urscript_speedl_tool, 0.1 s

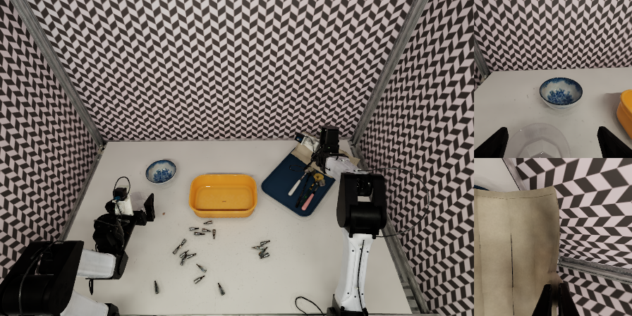R 342 773 731, 24 51 82, 34 -84 42, 8. L -335 752 470, 6 15 99, 100 -1 -6, 93. Camera 882, 0 76 65, 100 1 0

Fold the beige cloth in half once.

speedl(in_tool([-0.001, -0.028, 0.015, 0.01, 0.01, -0.02]), a=5) # right
rq_move(255) # right
speedl(in_tool([0.000, 0.000, 0.000, 0.00, 0.00, 0.00]), a=5) # left
rq_move(0) # left
